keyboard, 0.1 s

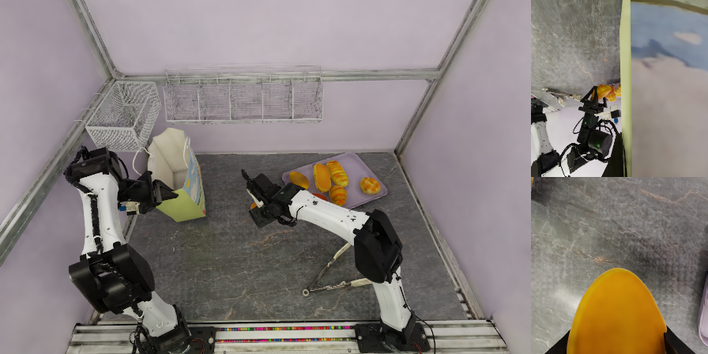R -11 778 478, -24 90 38, 82 -3 58, 59. L -273 617 446, 60 70 38, -31 -23 92, 2. Camera 881, 0 77 64, 100 0 0

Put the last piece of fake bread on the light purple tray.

R> d7 w4 e1 x23 L> d1 w2 k1 x2
